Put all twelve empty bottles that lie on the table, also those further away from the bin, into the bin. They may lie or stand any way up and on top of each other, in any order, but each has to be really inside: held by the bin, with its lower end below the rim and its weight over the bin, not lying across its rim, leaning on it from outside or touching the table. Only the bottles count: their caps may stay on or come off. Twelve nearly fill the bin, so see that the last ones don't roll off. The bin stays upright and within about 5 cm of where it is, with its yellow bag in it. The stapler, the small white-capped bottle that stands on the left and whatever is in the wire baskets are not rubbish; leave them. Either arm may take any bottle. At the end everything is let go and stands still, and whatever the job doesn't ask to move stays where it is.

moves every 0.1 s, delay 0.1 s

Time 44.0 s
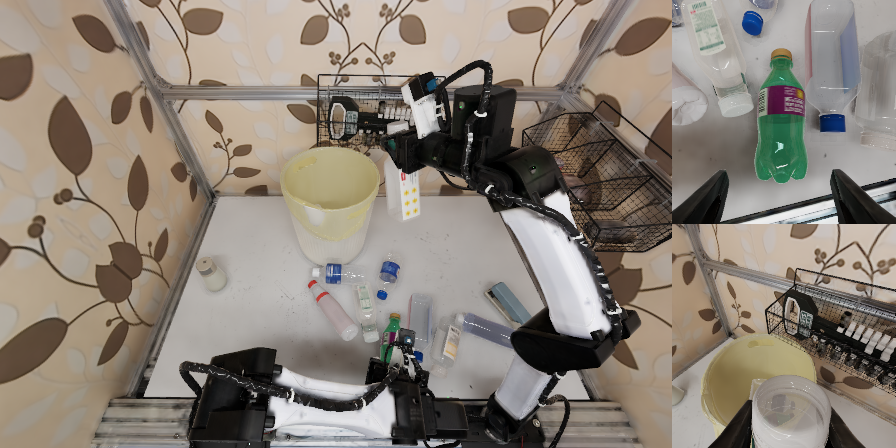C551 R527581373450532581585500552043 L534677290512577562597503478074

R467471529515498513490 L507547519486501502500
R454472540519497516490 L509553517488502501500
R448475545520496518490 L511551511492503500500
R448496545515496515490 L513535504495503497500
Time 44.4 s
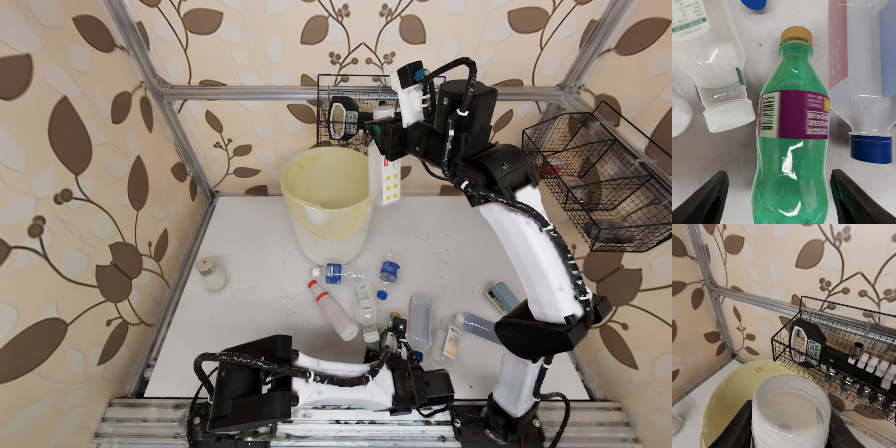C551 R518577381446517582584503554043 L532690298507583555598506480074

R451510543511496512490 L514522502497503496500
R456528535505496506490 L514511501498502495460
R461538529500496502490 L511508500498501496460
R466546522496496499490 L507508500498500498466
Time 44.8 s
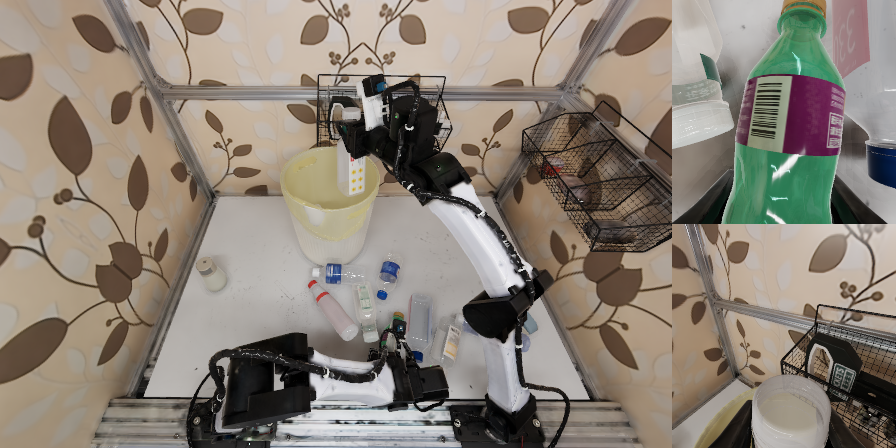C551 R504587395443510582582506557043 L534697298509584553597504477061

R469554519493496496490 L504508500498500499466
R472561516491496494490 L503507500498500500466
R473568514489496493490 L503507500
R475572512488496492490 L503498499
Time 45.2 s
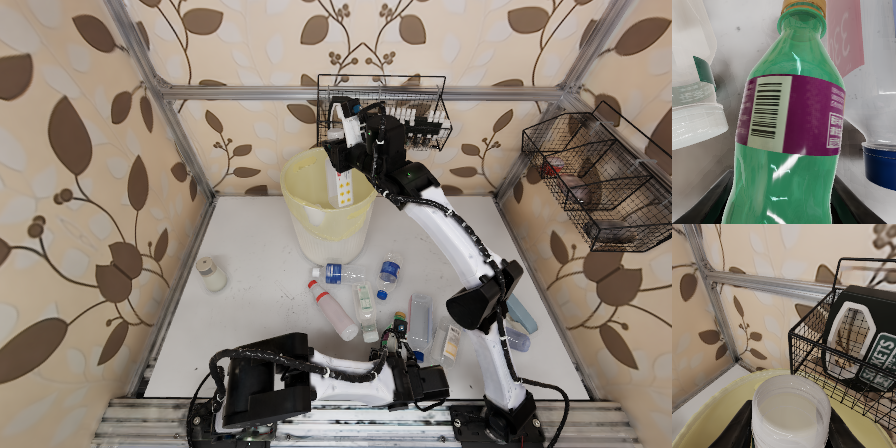C551 R496604401442519579581506558043 L535697298510584553597503476060

R477577510486496491490 L503489497
R479574507487496491490 L503477497
R482569506488496491490 L503466498
R486551503491497494490 L494453496499496492490
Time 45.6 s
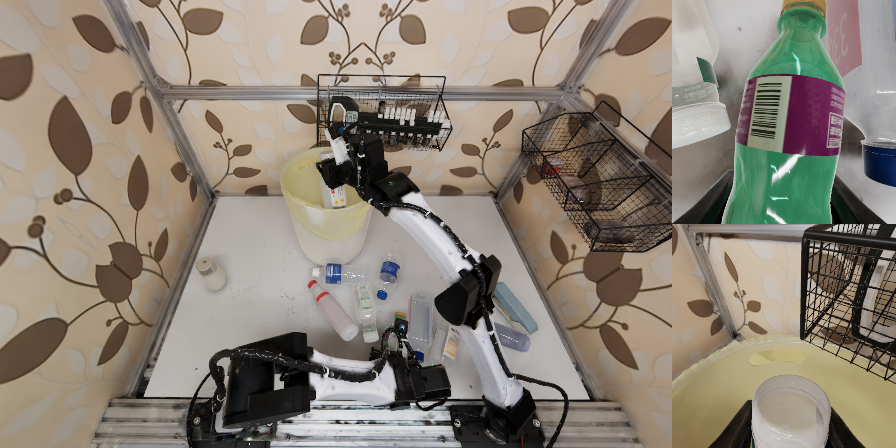C551 R491624404443533575581507559043 L535695298509585552597505476060

R489537501494497496490 L485443494499493486490
R491522499496497498522 L476432498499490482490
R492516499497497498522 L471431502498488483490
R492513499498497499518 L470435509497486486490
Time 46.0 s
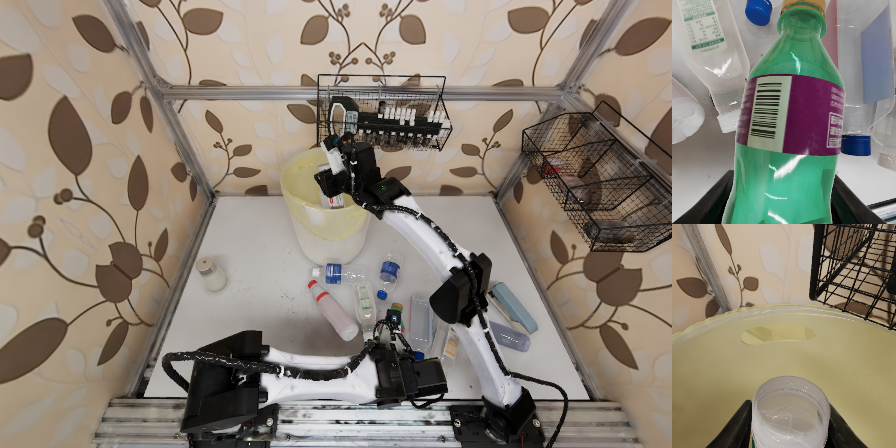C551 R490632405444540573581507559054 L530678298516584553598493481060

R492512499498498499500 L468438515497485489490
R494504498500498500500 L469438522496485490490
R496495498501498501500 L472434524497486490490
R505476493502499503500 L472434526497486490490
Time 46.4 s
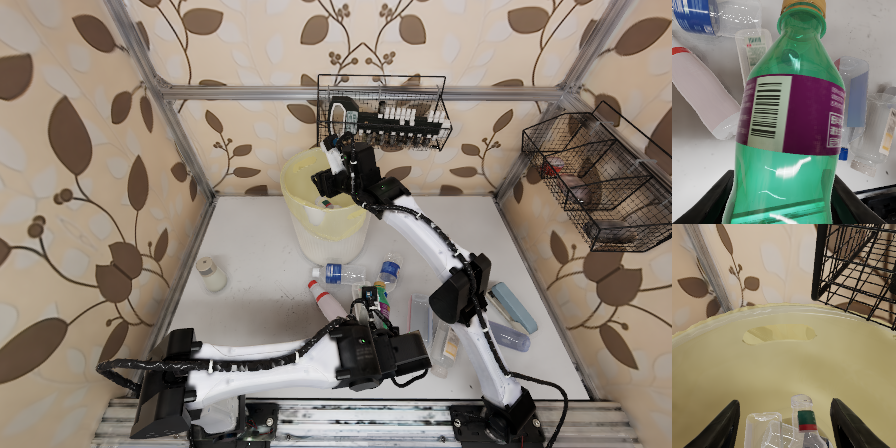C551 R489632405443540572580507559063 L521660304517583554598483495060

R513458488504500505500 L471436527498487491490
R532445474499502504500 L470440529498488491490
R548434462494504504500 L470441530498488490490
R562443450487507503500 L471442531500489489490
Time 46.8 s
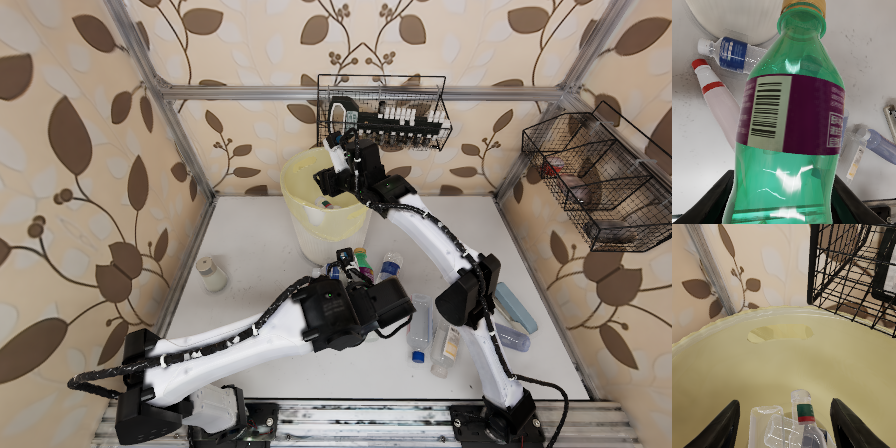C551 R493626401444540572581509558063 L513641316516581556596473511060

R569465444480508500500 L472442532501491488490
R568503441471509497500 L473445534503492488490
R563529441465509494500 L475446536504493487490
R558554442460510492500 L478449539506494486490
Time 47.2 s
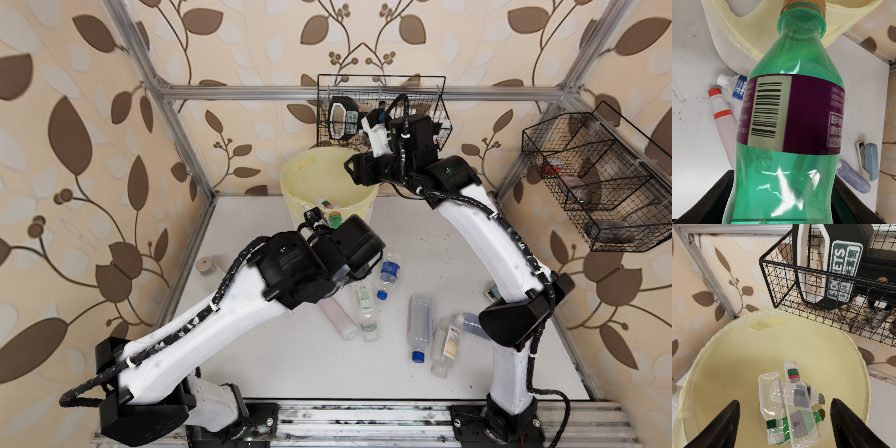C551 R515609385449548571586518548063 L503623329517578560589462524060

R554564443458511492500 L482453542507495486490
R551570443458512492500 L484456546508496486490
R548569444459512492500 L487455549511498484490
R545568445460513491506 L489452552514499483490
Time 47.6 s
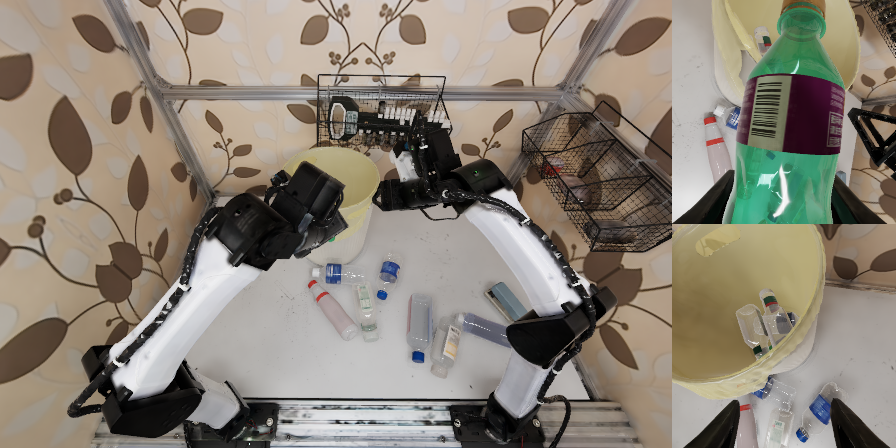C551 R532627369463577552592526528063 L493610344519572567581450531060

R542567447461514491506 L491450553517501483490
R540567447461514491506 L494446555521503483490
R540566447461515490500 L494445556523504483490
R539563448462515490505 L495445554525506484490
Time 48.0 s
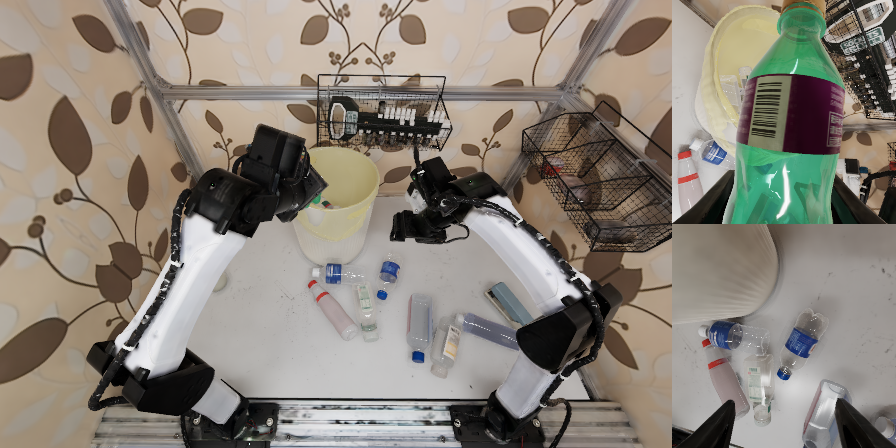C551 R545649355478595523597522505071 L485601361523562575571437530060

R537561448462516490500 L497443552526507485490
R532556453465514490505 L500445544525507487490
R527551457467513490500 L502446537524507489490
R520540466473510492505 L504452526521507491490
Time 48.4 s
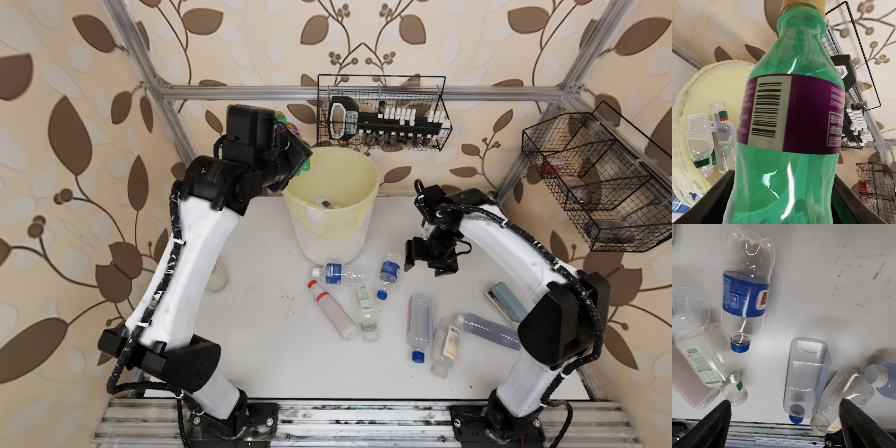C551 R556666342489599494598510484077 L480593377528547584564426520060

R515531471477508494500 L503456518519507493490
R510517478484505496500 L505462510516506495490
R506509482488503497500 L506466504513505496490
R504505484490502498500 L506470501511504496490
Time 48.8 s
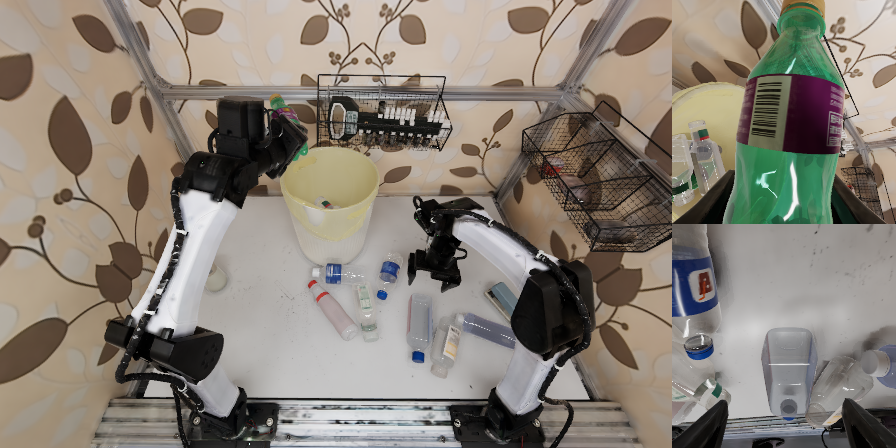C551 R560675338493598480597502476080 L479589383532538587561422511060

R504504485490501498500 L506472500510503497490
R504504485490501498500 L505474500510503497490
R504504485490500498500 L505475500510503497490
R503504487492500499500 L504478500508503497490
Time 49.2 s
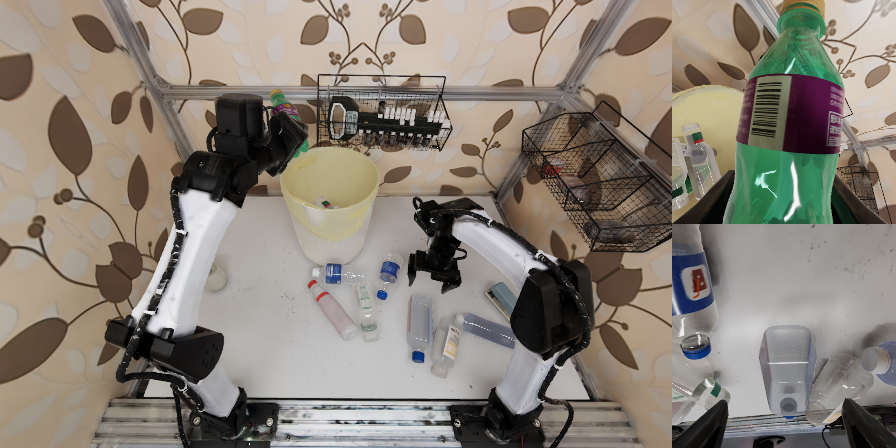C551 R560675336493597478597501475080 L480586383534535588561421508060

R502502491494500499500 L503483499506502498490
R502500494497500500500 L501488498504501499490
R501500497 L500496499
hold
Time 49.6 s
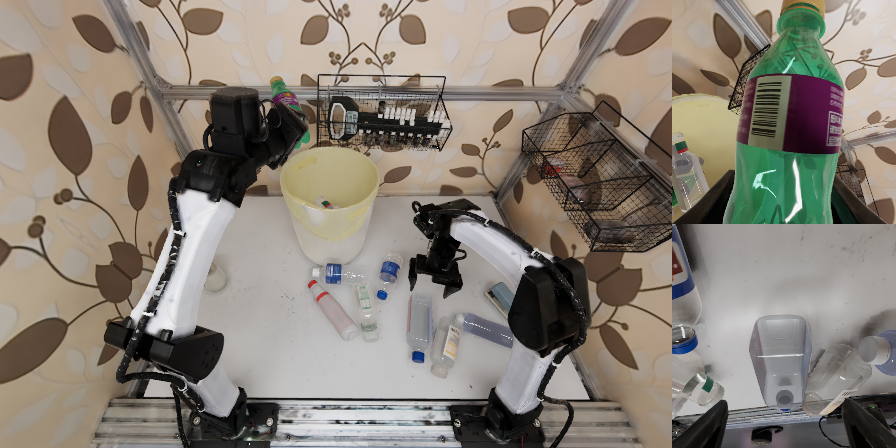C551 R561676334494596472597499474080 L481581383536528589559419501060

L499502499
L499503499
L499503499
L499503499
L499503499
L499502499
hold
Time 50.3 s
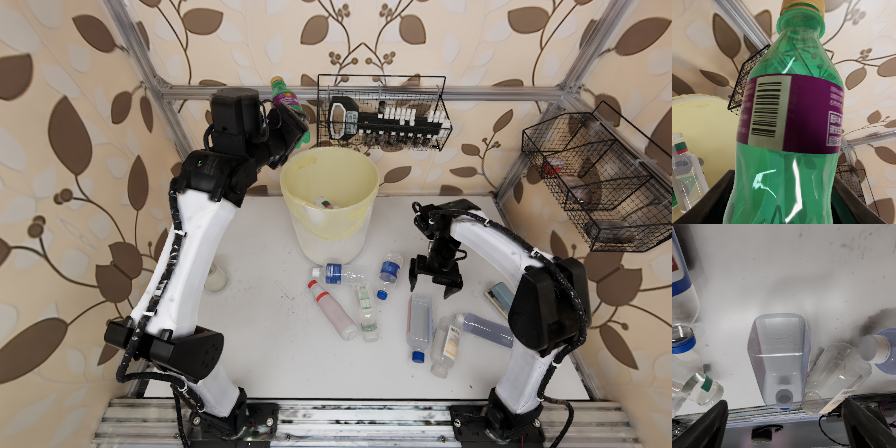C551 R561676333494596471597499474080 L481582383536528589559419501060

hold
hold
hold
hold
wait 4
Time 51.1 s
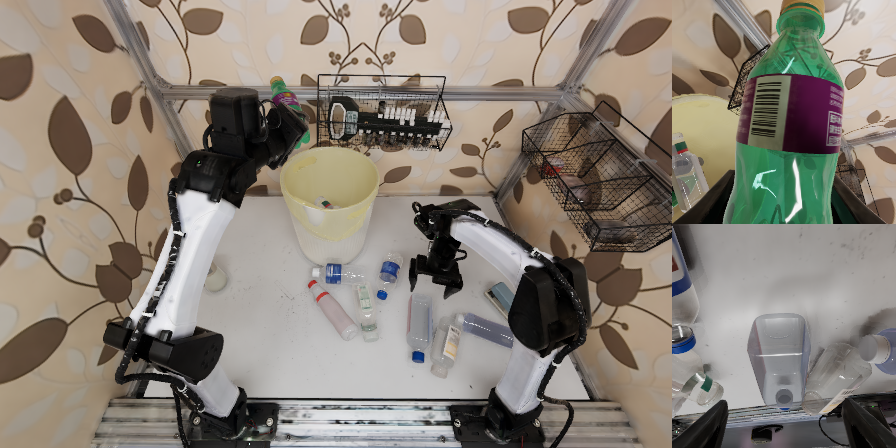C551 R561676333494596472597499474080 L481581383536528589559419501060

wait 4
R499507497503499499500 L503506501496500498490
R497515494506499498500 L506511501492500495490
R496531492511498497500 L513525500483499489490
R491540495516498497500 L520535500475499483490
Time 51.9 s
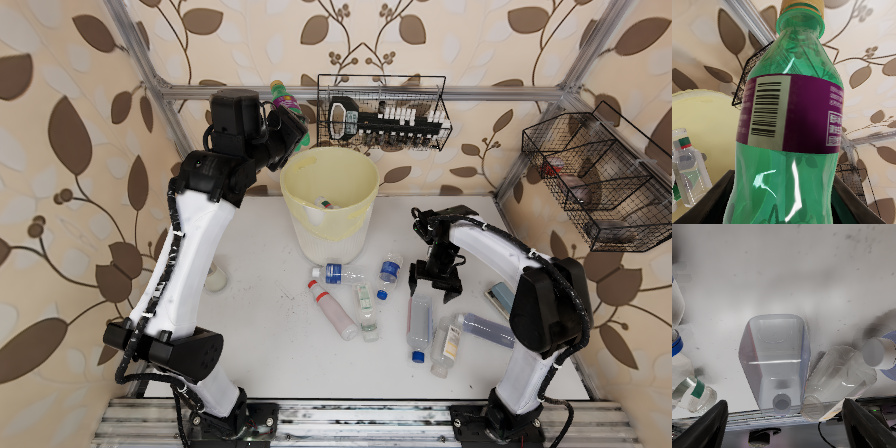C551 R561680330495595471597498475080 L480583382536531588558419505060

R492543502516499498500 L527552502465497479490
R493542511514501500500 L535565502458497476490
R494529518512502501500 L540572505454495475490
R495519517510502501500 L542574506454494475490
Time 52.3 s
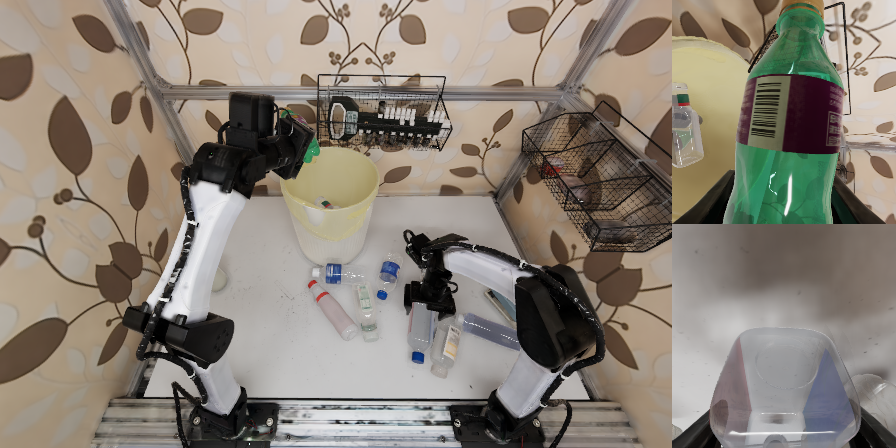C551 R560694325497597477598498479080 L486594383541547578542414530060

R495511514507502500460 L544570516461496477490
R498509509504502499460 L546567523467498479490
R499507506502502498472 L547562530478502483490
R499507505502502498474 L548558535485505486490
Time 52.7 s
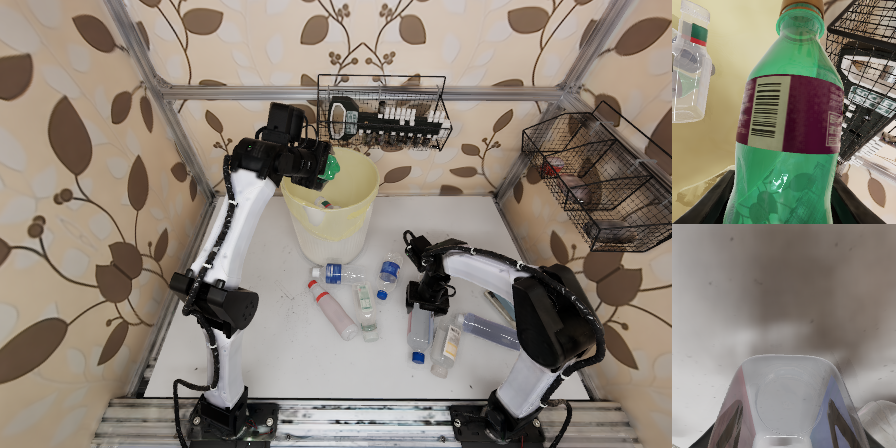C551 R559697328496598483598501478059 L497614390549562561524423560060

R499506505502502498475 L544562525488509491490
R499506504502502498475 L540565518490512494490
R499499504501502498490 L531568505489513496490
R500493505501502498490 L526569499489514497490
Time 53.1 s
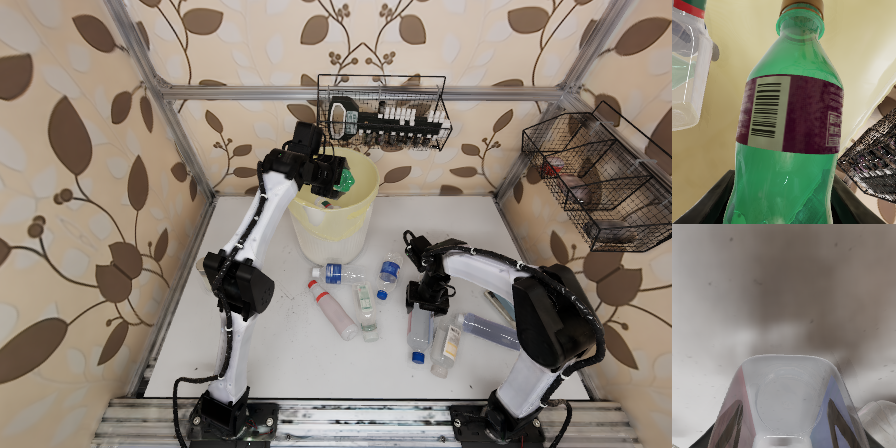C551 R559697328496598483598500478059 L507633398557566548523431569060

R500484505 L521563498491513497490
R499476505 L518555498493512497490
R499465504502500499490 L515541499496509497490
R499457502 L512531500497507497490
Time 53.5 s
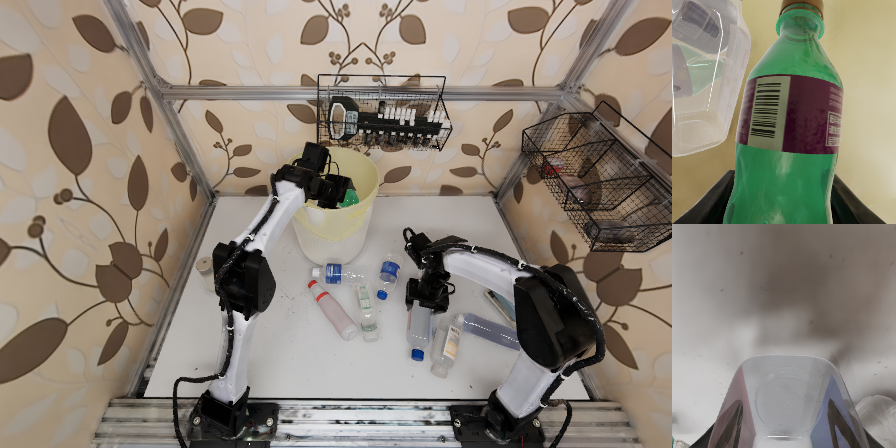C551 R559695329496599484597500477059 L511650396563570535529437572060

R497445504505498501490 L510523501498505498514
R495437505507497502490 L508519501498504498513
R493433507510495504490 L507518501497503499511
R492433507512493504490 L506518500496502499500
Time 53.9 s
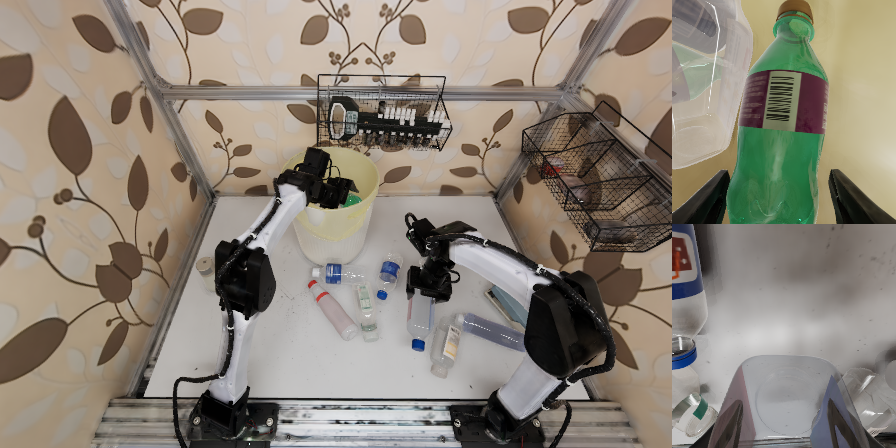C551 R557681333494599489598504478059 L512653396565568533531436570072

R490436509514491505490 L505509501497500500500
R489438511515490505490 L504502501498499500500
R487439514518489506490 L501480506502494500500
R486440516519488507490 L498461510507489501500
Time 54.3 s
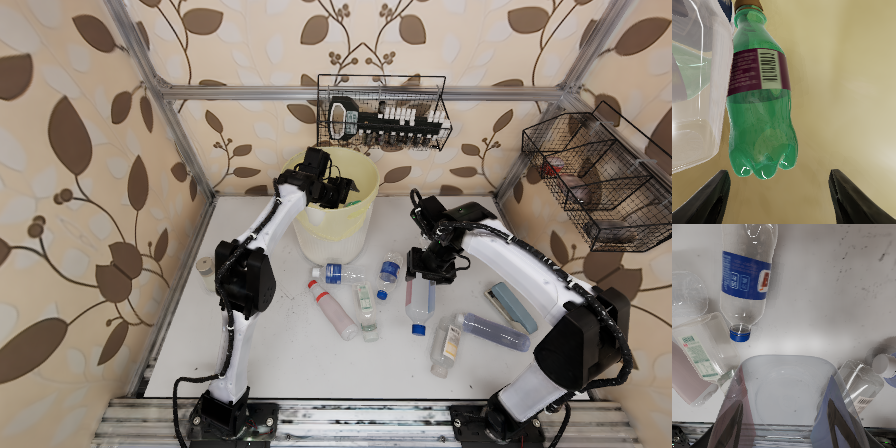C551 R553663338488599503598512486059 L512652397566567534531435569072

R484439518521488507490 L492438512514485500500
R482438520523487508490 L488424511520482499500
R480438521524487508490 L484412500524484497500
R480439522525487508490 L482405492528486494500
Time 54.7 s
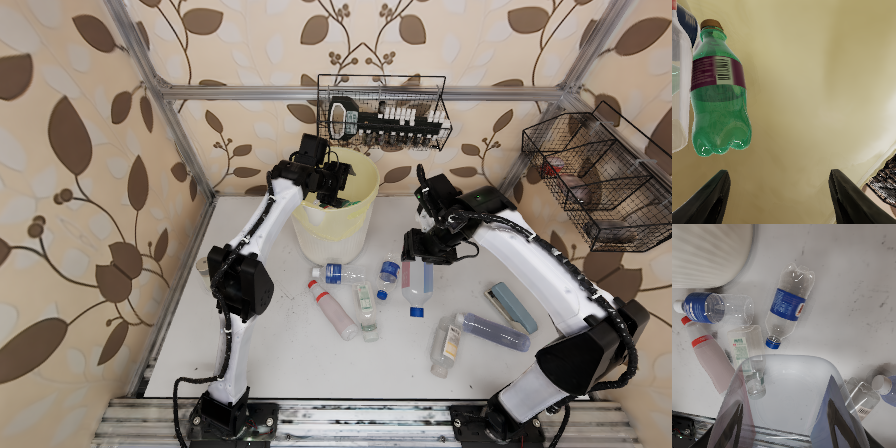C551 R547648344480596519598520500059 L509636400560562551524426563072

R478437524527487508490 L482417470524491493500
R477436526528487509490 L485431455520494492500
R476435528529488509490 L491453438512500494500
R475435529529488509490 L496466429506503497500
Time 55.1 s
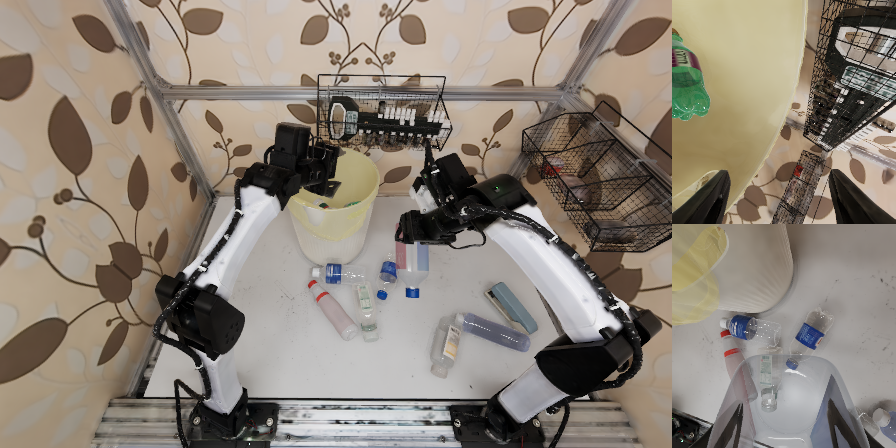C551 R542633350470588536595525516059 L502611387558546568516413546072

R473436530530488508490 L499494428497506504500
R472438531529488507490 L501520430489507510500
R472440531529489507490 L500556440480507519500
R472438531530489507490 L499581448474507526500
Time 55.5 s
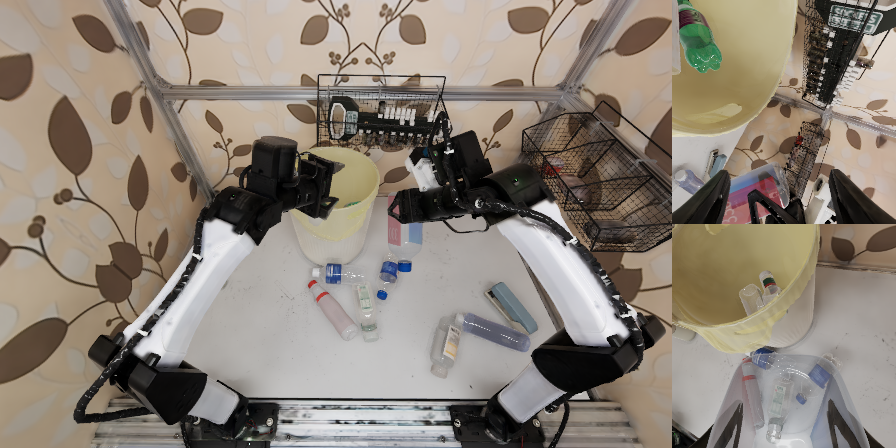C551 R535617358460575553591526533059 L501605363562546564520412543072

R473436529531490507490 L497595455472507532500
R472433528531490508490 L495599456472507535500
R474436525530491508490 L492599459473508537500
R476439522528491508490 L490601461473508538500
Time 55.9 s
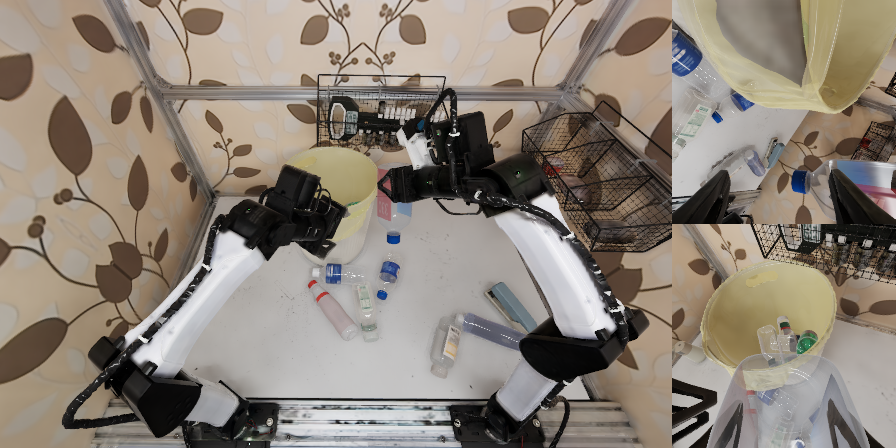C551 R529603366452559565586520546059 L503628349550574545546433559072

R479447517525492507490 L487601462474509539500
R481450514523493506490 L485597461476511540500
R484457510519495506490 L484585465479511537500
R486461508517495506490 L483573469482510534500
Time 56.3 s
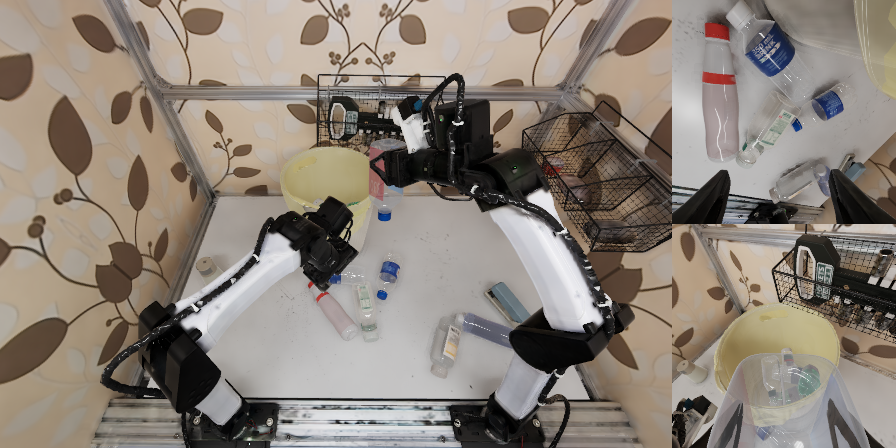C551 R524593371446545571583514554059 L502656338524595520570469564072

R490468505513496505490 L483555476486508527500
R492473503511497504490 L484542480489506522500
R494475502509498504490 L486526486492504516500
R495478500508498504490 L488517489494502512500
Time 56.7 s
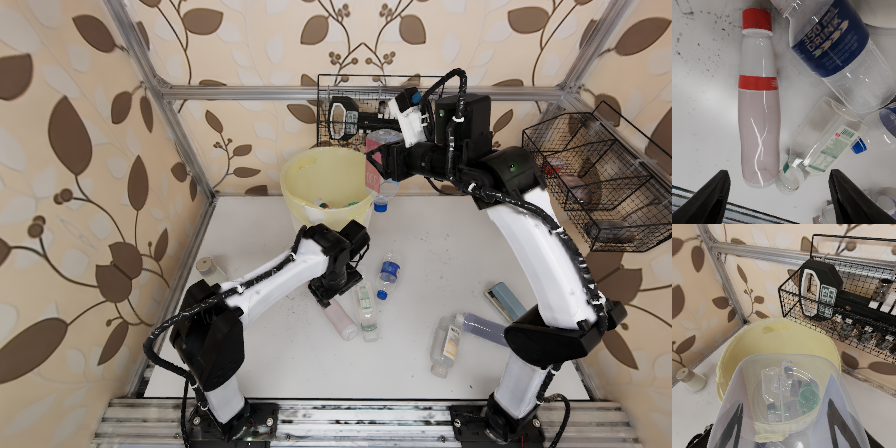C551 R522590373445540573582511556059 L501672332505600507580492560072

R495478500508498504490 L489512491495501510500
R495480500507498504490 L490511491496501509500
R496481500507498504490 L491511491496501508500
R497485500505499503490 L491511491496501508500
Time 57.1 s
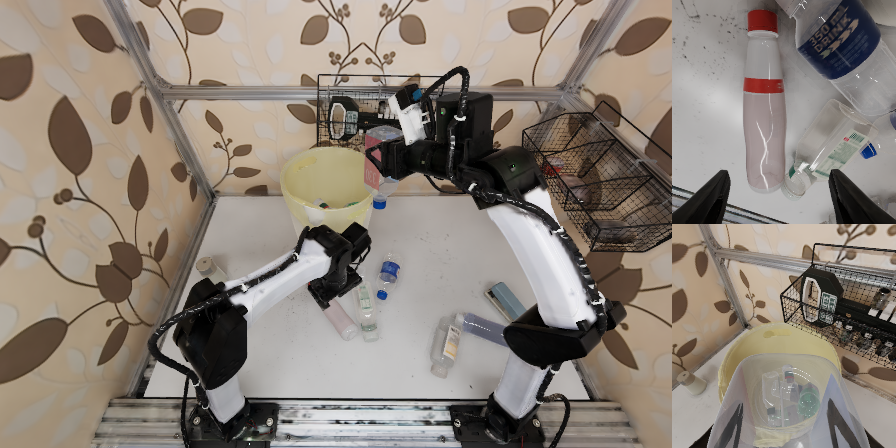C551 R522587373443537574581511557059 L500673332502600507581494559072

R498492500503499502490 L492510492496500507500
R499496499 L494507495497500505500
L496503497498499503500
R500502500 L498500498
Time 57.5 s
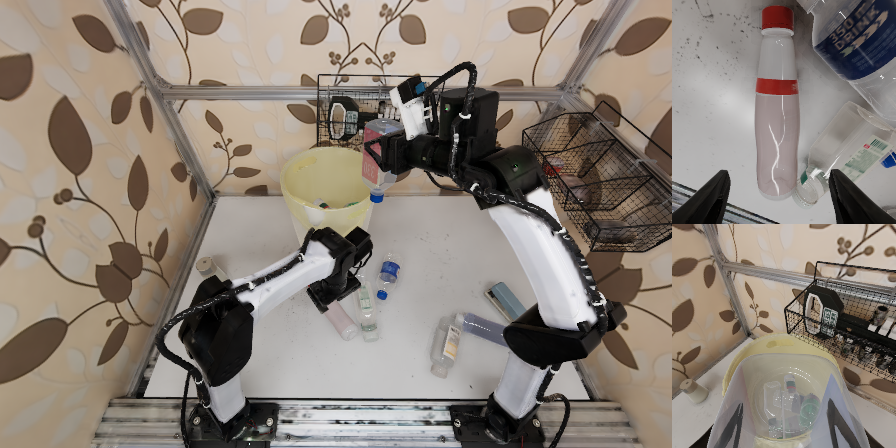C551 R521584373442532574580510559059 L499675330496600503581501558072

R501503500
R501503500
R501503500
R501503500
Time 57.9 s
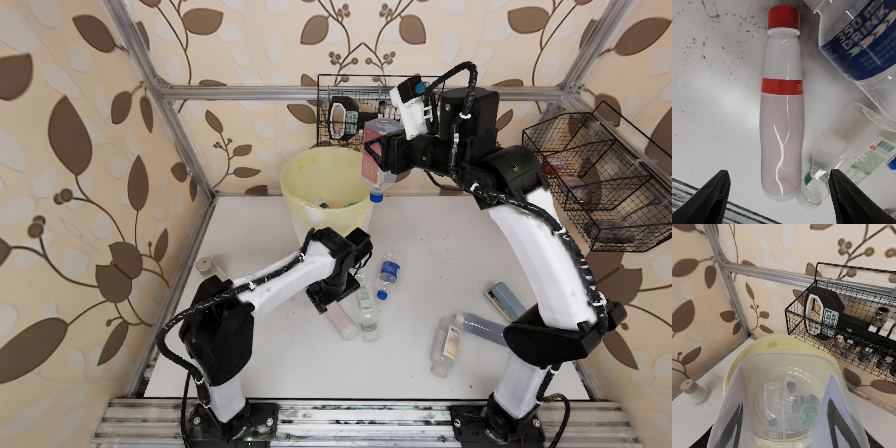C551 R521584373441532574580510559059 L498675330495600503581503558072

R501502500
hold
hold
hold
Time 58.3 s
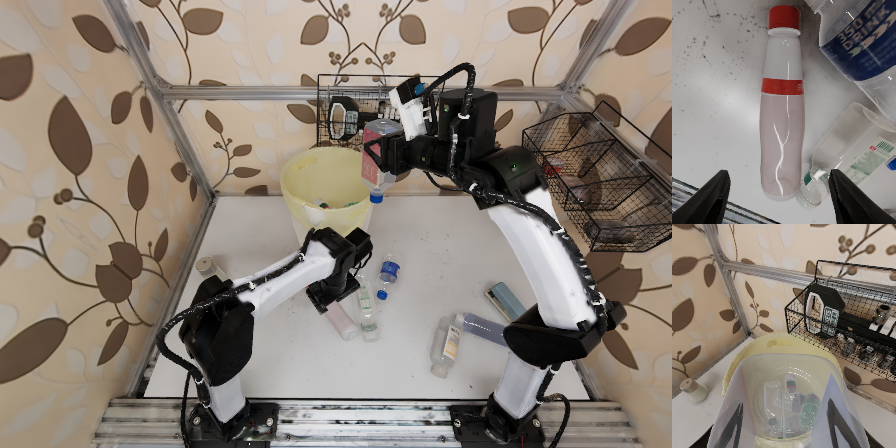C551 R520585373441533574580510559059 L498675330495600503581503559072

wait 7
R496498504501500501490 L501509500
R490496508503499503490 L501518500
R478493519506498506490 L501539499500501500500
R465493529509497508490 L501554499500502500500
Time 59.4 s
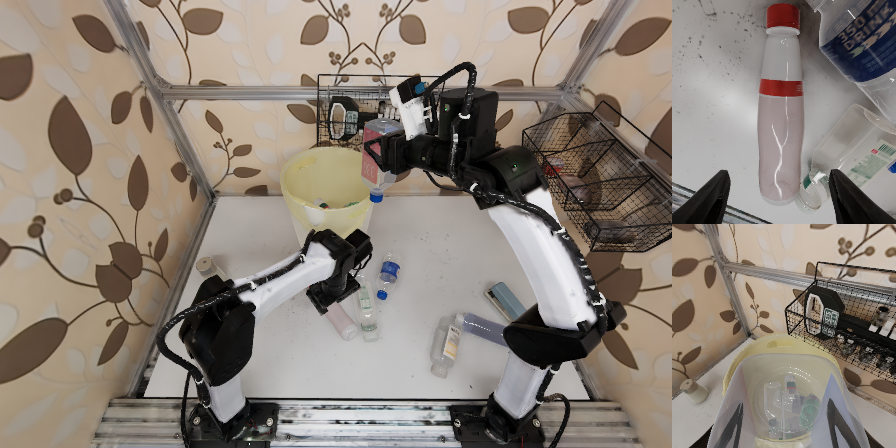C551 R520584374441531574580510559059 L498678329495600503581502559072

R454506538508496508490 L503557502
R449519540506496506490 L505551506502502498500
R453533538502496503490 L508534509504501496500
R458539534500497502490 L507521508504501496500
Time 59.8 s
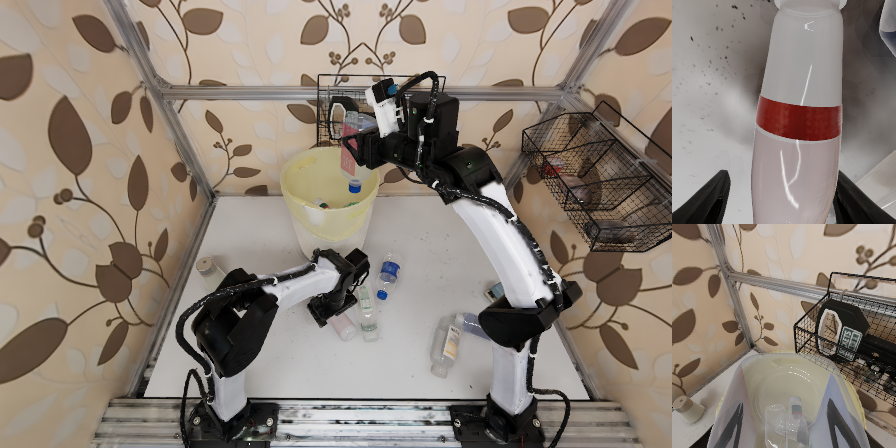C551 R508589385437526574578510562059 L497695328492600500581506558072

R464546528497497499490 L505512507503501497460
R467549524496497498490 L503508504502501498460
R470556520494497496490 L500507501500501499473
R473562517493497494490 L498507500500501500478
